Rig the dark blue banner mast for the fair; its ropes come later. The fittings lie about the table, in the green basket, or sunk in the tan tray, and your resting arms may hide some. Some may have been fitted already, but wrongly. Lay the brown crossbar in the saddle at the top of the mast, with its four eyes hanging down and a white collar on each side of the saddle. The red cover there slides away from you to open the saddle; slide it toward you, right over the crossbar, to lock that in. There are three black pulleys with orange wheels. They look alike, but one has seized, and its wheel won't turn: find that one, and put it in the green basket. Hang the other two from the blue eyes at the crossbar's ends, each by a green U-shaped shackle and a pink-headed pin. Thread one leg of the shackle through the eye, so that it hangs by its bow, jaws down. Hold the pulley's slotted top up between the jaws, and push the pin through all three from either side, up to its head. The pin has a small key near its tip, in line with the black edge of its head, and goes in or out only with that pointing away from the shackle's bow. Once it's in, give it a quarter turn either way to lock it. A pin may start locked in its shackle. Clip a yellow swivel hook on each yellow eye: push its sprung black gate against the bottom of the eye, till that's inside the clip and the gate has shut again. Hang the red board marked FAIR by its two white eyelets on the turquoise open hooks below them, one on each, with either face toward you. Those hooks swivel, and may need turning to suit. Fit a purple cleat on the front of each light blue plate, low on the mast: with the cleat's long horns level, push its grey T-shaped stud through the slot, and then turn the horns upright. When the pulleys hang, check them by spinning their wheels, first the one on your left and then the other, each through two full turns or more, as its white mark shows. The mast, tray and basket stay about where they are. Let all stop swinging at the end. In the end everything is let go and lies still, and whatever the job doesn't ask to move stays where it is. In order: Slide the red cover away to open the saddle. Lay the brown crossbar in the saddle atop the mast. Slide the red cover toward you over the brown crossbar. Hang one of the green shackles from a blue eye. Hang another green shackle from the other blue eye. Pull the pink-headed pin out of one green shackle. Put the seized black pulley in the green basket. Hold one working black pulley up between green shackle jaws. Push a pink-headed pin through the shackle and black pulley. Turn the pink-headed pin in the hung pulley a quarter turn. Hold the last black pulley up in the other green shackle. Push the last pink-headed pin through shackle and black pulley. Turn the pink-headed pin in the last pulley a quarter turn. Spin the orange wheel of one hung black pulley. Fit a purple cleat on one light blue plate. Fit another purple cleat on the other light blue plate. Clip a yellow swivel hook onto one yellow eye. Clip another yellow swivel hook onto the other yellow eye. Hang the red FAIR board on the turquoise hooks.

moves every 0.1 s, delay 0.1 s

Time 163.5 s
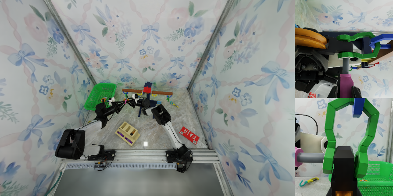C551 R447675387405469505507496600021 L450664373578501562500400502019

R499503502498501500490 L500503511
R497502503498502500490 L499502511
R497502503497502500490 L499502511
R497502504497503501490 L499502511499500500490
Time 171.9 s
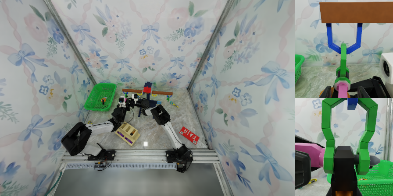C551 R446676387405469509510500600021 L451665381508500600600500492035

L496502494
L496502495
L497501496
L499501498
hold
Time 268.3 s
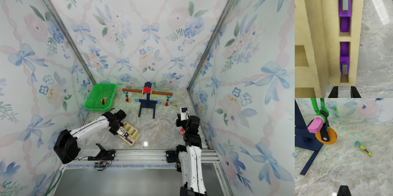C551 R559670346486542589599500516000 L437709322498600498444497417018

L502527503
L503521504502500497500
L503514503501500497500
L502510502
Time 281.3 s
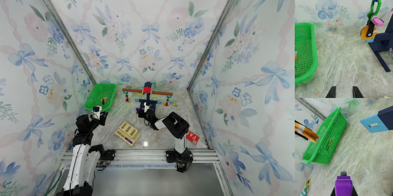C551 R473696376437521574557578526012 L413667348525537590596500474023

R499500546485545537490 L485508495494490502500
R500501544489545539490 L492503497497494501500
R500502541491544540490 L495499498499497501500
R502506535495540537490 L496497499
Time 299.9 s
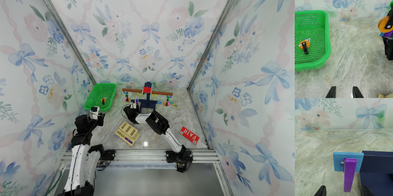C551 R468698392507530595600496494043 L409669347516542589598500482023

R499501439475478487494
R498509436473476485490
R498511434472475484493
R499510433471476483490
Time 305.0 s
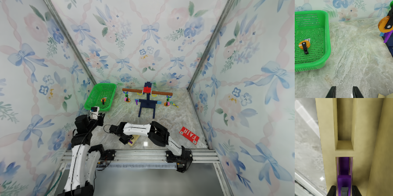C551 R457715310500600500556500583020 L409669347516542589598500482023

R500500500500501500481
R500499500500501500481
R500499500500501500494
R500499500500500500494
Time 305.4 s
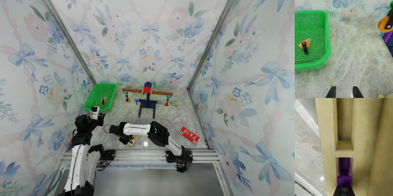C551 R457715310500600500556500583007 L409669347516542589598500482023

R500499500500500500494
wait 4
R501497500
R503495499499500499493
R503491499
R503488499
R502484500
R502481500
R502478500
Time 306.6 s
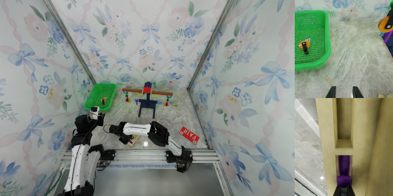C551 R457714310501600500556500583007 L409669347516542589598500482023

R502476500
R502472500
R502469500
R502461500500501503493
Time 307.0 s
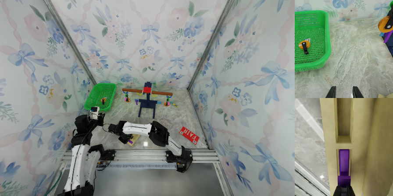C551 R457709310501600500556499583007 L409669347516542589598500482023

R502455500499501505493
R501446499496502516493
R500436499493504527493
R502432504492504539493
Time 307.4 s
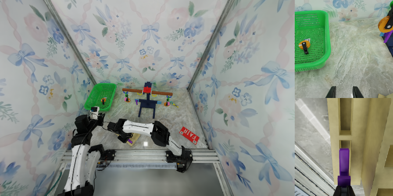C551 R460698309492600495558509581007 L409669347516542589598500482023

R499433510493503547493
R501450522496499552493 L525504501503515497500
R501463533500496555493 L549508501505530495500
R504472541507492556493 L569512502508543493500
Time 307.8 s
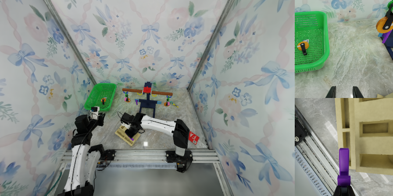C551 R468690314458590489556535575007 L414670347525540588596499473023

R502470546514490558493 L578513501509550491500
R501463546524486559493 L579509500511552490505
R502457546532485559493 L579504499514552489505
R505453546540483555493 L579499498517553488507
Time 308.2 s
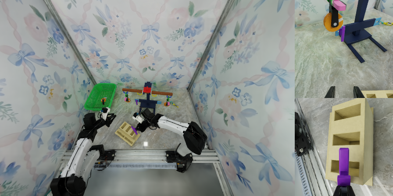C551 R478694330420560495534552579007 L440678349572532561567489426028

R508450545547483552493 L578497496518553487500
R511451547553486546494 L574495495519551487500
R515457543555487540494 L570491494520550486500
R511462527548487531494 L554480496522540486500
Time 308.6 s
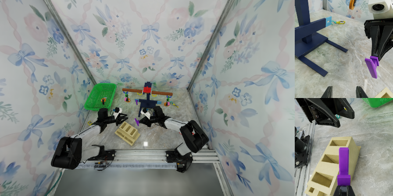C551 R483690344405530504515534593007 L460685349595522524527485405031

R508463516542488524494 L539480496519531487500
R502464504532490516494 L520485492513519491500
R500470497523492511494 L510489492509512495500
R500477496516495507494 L504493493505507497500
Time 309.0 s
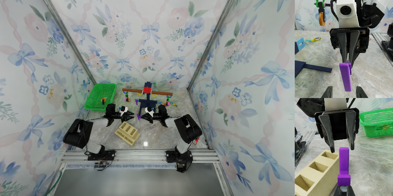C551 R485685349401513503504510599007 L470681350599510503504497400031

R501483497512497505494 L503496495503505498500
R501486498510498504493 L503498496501503499500
R501487499509498504494 L503500497
R501489499507499503493 L502501497
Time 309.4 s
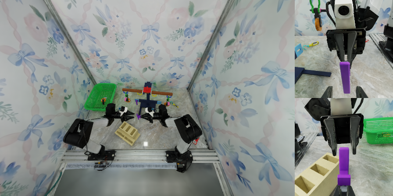C551 R485683349401511501502504600007 L470680349600509501501500400031

R501492499505500502493 L501501499
R501495499
R501496499
R501497500
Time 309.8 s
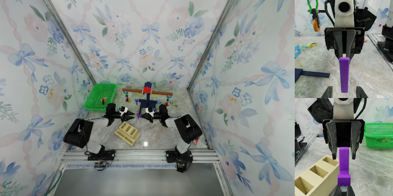C551 R485681348400509501501499600007 L470680349600509500500500400031

R501497500
R500499501
hold
hold
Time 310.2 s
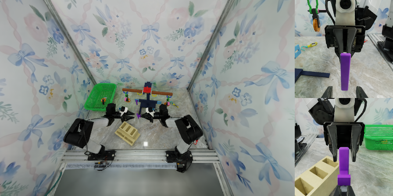C551 R485680348400508501501498600007 L470680349600509500500500400031

hold
hold
hold
hold
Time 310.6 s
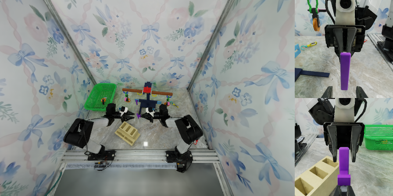C551 R485681348400508501501499600007 L470680348600509500500500400031

hold
hold
hold
hold
hold
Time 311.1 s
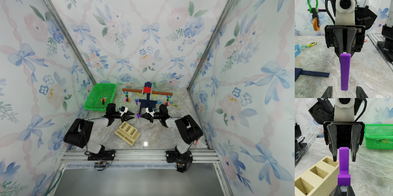C551 R485681348400509501501499600007 L470680348600509500500500400031

hold
L509502500501501499500
L518504500502501497500
L525504501502500497500
L525500503502498497500
L519495504503497498500
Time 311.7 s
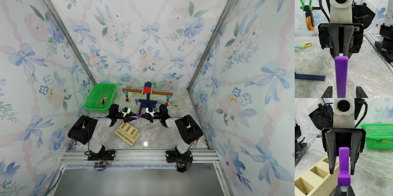C551 R485681348400509501501499600007 L478683347600507495496499400031

L514494505503496498500
L507494507502496499500
L503496507502496499500
L500496506501497499500
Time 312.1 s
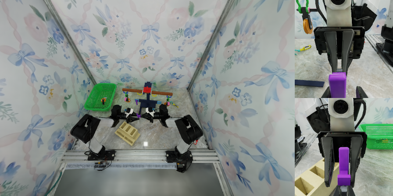C551 R485681348400509501501499600007 L481682347600507497497501400031

L500497505
L500498504
L500498504
L500497504
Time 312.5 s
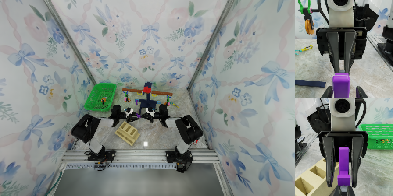C551 R485681348400509501501499600007 L481682348600507498498501400031

L500498502
L500499502
L499500501
hold
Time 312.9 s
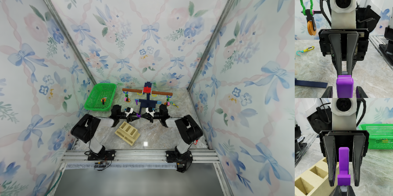C551 R485681348400509501501499600008 L481682348600506499499502400031

L499500500500500500475
L500500500500500500475
L500500499500500500487
L500500499500500500494
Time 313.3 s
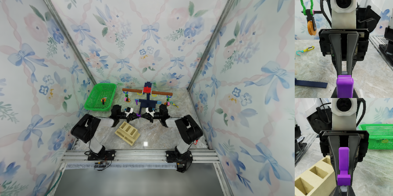C551 R485681348400509501501499600008 L481682348600506499499501400013

L500500500500500500494
L500500500500500500494
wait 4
R500500500500500500516
R500500500500500500516
R500500500500500500513
hold
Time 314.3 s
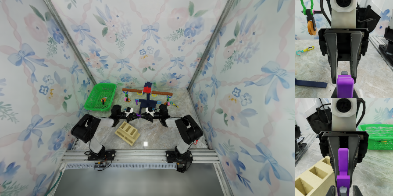C551 R485680349400508501501499600022 L481682348600506499499501400013

R501502499
R501502499
R518500499498504499500
R535499498498509498500
R557495497495522496500 L511504510489491501490
R567492495494531494500 L521508520478482501490
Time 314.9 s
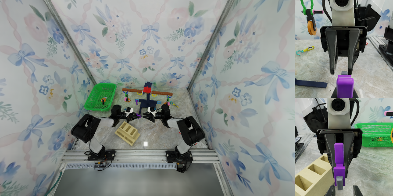C551 R494679350401510511511500599022 L481682349600506500500500400013

R571492494492539492500 L531511528468474500490
R573497498489544491500 L533510535464469498490
R575506500484547490500 L532506541463465494490
R578515501480548490500 L530505545463462491490
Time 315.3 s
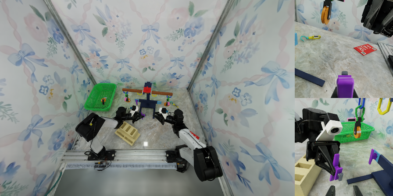C551 R519667347418512556556495583022 L494688356596513523526465410013

R580523500475549491500 L528505546464461487490
R582525499473549492500 L527505546465460485490
R581517498476548493500 L525504546466460481490
R580513496478547493500 L525503545468459478490
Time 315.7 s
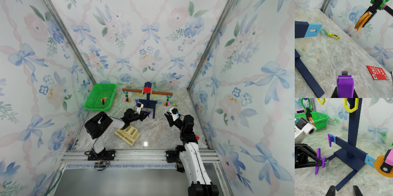C551 R541667348451526583586499551022 L505692365587516547546438436013

R563513494482537495500 L523505544470459474490
R547511493486528496500 L522508542471459472490
R527510494490517498500 L520509541473460470490
R515506495494510499500 L519509540475460468490
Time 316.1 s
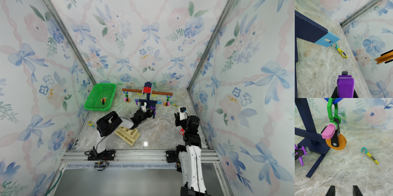C551 R557669346482541589598499520022 L518694377567513573542412477013

R508502497497505500500 L518510538478461466490
R504499498499503500500 L518513536480461465490
R503497499 L513517531485466468490
R502496499 L509519527489470472490
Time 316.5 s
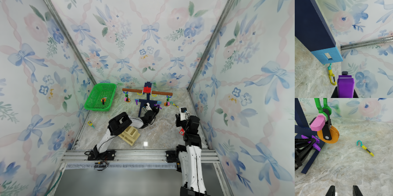C551 R559670346484543589598500517022 L528696387543508590514401502013

R501496500 L499521521496479481490
R501497500 L493520516502486488490
R501498500 L491516510505492494490
L494508507506495496490
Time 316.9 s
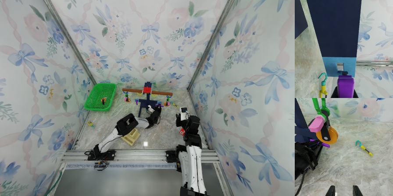C551 R559670346485543589599500516022 L528704391531505595503400504013

L497498505506497497490
L498491504505498497490
L498491503503498497490
L498495503
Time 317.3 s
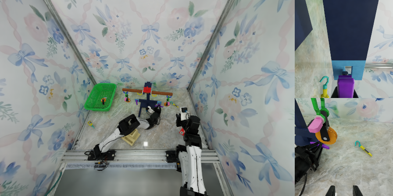C551 R559670346485543589599500516022 L528703392530501595500400501013

L498498503
L499498503
L499500502
L498502502
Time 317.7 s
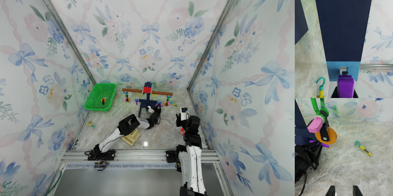C551 R559669346486543589599500516022 L528702392529499596499400499013

L499503501
L499503500
L500502500
hold
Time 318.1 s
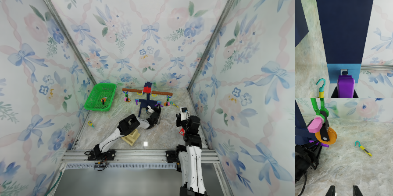C551 R559669346486543589599500516022 L527703393529499596499400500013

hold
L501501503
L501501506499499500490
L501501506
L500502504
L500502502
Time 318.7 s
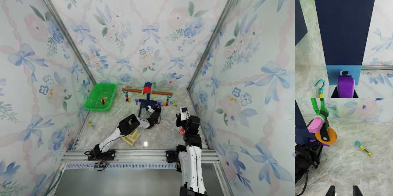C551 R559669346486543589599500516022 L528703394528499596499400499013

L500501502
hold
hold
L500501503
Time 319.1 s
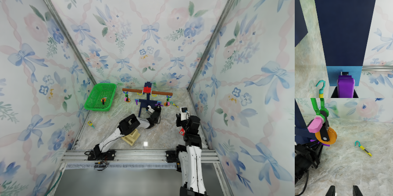C551 R559669346486543589599500516022 L528703394528500596500400500013

L500501505
L500500507
L500500508
L500500506
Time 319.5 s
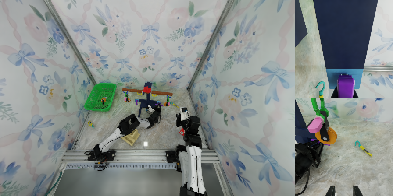C551 R559669346486543589599500516022 L528703396528500596500400500013

L499500504
hold
hold
L500500501501500517490
L500500501504500534490
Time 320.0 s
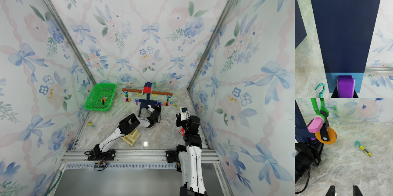C551 R559669346486543589599500516022 L528703396527501596505400499013

L501499500505500549490
L501499498506500558490
L500498499505499563490
L499498499506499565490
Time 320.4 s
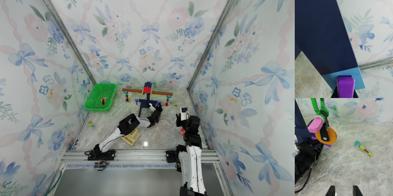C551 R559669346486543589599500516022 L529703396526506596550414492013

L499498499506499566490
L497498499506498567490
L495497499506498565490
L495497499506498564490
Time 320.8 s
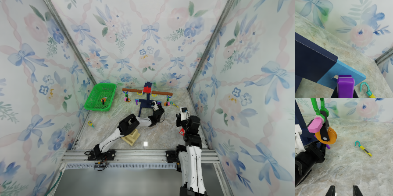C551 R559669346486543589599500516022 L530703396520512597586450488013

L495497499504499553490
L495496500503498542490
L495497499502498527490
L496497499501498516490
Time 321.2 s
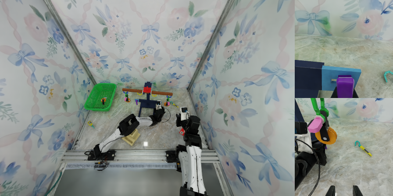C551 R559669346486543589599500516022 L529703396515516598599492486013

L497497499501499508490
L497497499501499505490
L497497499501499503490
L497497499
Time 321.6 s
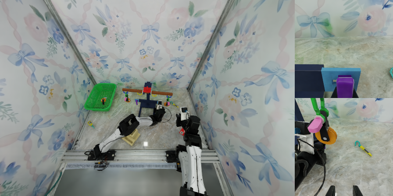C551 R559669346486543589599500516022 L529703396514516598599498486013

L498497499
L498497499
L499497499
L500497499
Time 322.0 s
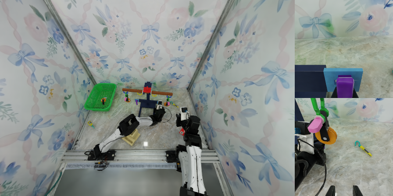C551 R559669346486543589599500516022 L528703396512516598599500488013

L501497499
L501497499
L501497499
L501497499
L501497499
L500497499
L501497500
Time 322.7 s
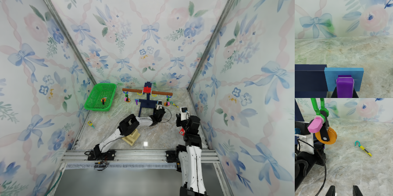C551 R559669346486543589599500516022 L528703396512515598599499488013

L500497500
L501497500
L501497500
L501497500
L501497500
L501498500
L500498500
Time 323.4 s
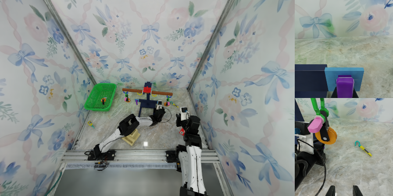C551 R559669346486543589599500516022 L528703396512516598599500488013

L500498500
R502509512495507512500 L500498500500500500531
R504518525489515525500 L500498500500500500531
R507527536485522535500 L500497493499500500524
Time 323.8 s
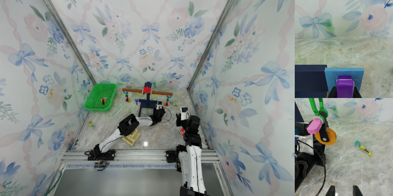C551 R560673350486547587599513509022 L528702396512516598599499488042

R508530541483527540500 L499497486
R510525542485531540500 L494496480493500501500
R510519543487533540500 L492494474489499502500
R510518545488535539505 L474490473487499502500
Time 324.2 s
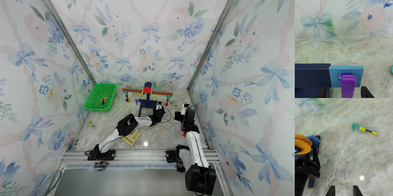C551 R563685360489561578587543479022 L527700392513521597599500487043

R509518545489537539505 L456490475487498503500
R509521544488539538505 L438494476488498505500
R509525543488540537500 L433496477490499504500
R509526543487542535500 L430497478491499504500
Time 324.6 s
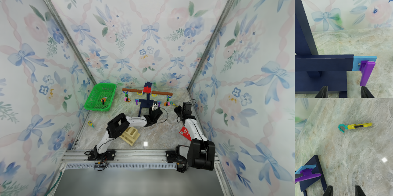C551 R566693374493569572553564444028 L510693382512531594599501487043

R509528542487543534500 L431496478492500503500
R509530541487544532500 L434493478493501502500
R509533539486545531500 L435493477493501502500
R508536536485546530500 L435493477494502502500
